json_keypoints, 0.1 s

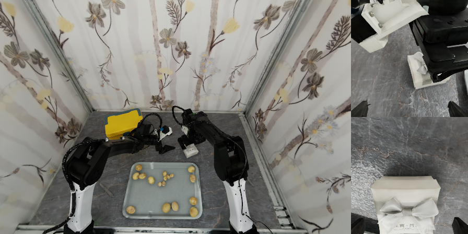R 421 -137 63, 5 2 -100, 42 -91 1, 95. L 432 -25 88, 22 -89 -41, -97 -22 -4, 89. Camera -44 -50 803, 68 0 -73, 1 -100 1
{"right": {"points": [414.9, -138.8, 182.8, 397.1, -84.7, 62.7, 444.9, -188.8, 63.3]}, "left": {"points": [405.3, 81.2, 136.9, 378.5, -37.2, 85.6, 484.6, -13.3, 90.4]}}

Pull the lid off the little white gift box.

{"right": {"points": [417.0, -136.3, 158.8, 394.8, -83.1, 39.0, 442.5, -187.5, 38.8]}, "left": {"points": [402.7, 69.2, 122.5, 358.1, -43.8, 71.1, 467.4, -33.4, 70.5]}}
